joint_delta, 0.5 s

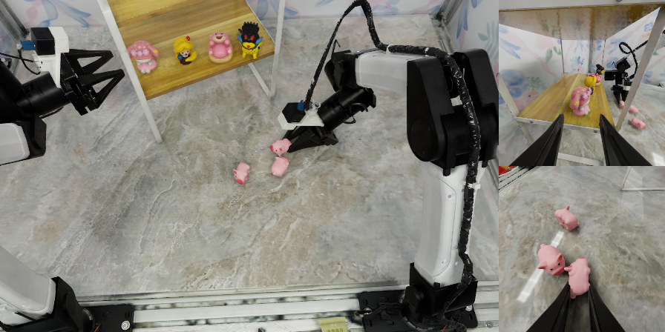R joints 10 129 87 -57 -49 -102, 352 -111 16, -24 73 -64, 95 32 1, 22. L joints 11 103 49 54 71 1, 424 227 204, 50 -87 0, -87 -50 -1, 53. Camera -41 -4 701, 45 -2 -89, -5 -100 0

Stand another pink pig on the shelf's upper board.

R528434509441474598496 L536371332494488747494
